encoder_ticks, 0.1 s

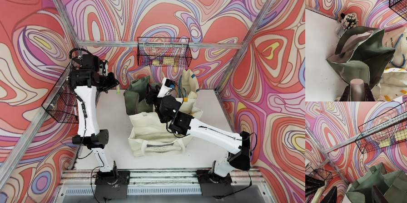R joints 62 95 92 9 45 25, 331 67 447, 95 29 6, 28 -83 -48, 50. L joints 3 107 148 -91 21 -19, 398 268 403, 61 -33 -72, 9 -88 47, 17. Camera -119 80 886, 63 -2 -78, -1 -100 1
2759,3134,3090,2149,2560,2334,50,2084,3269,3734,1016,2289,1833,17

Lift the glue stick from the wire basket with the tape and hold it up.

2785,3178,3117,2179,2601,2366,49,2024,3237,3698,1122,2325,1724,12
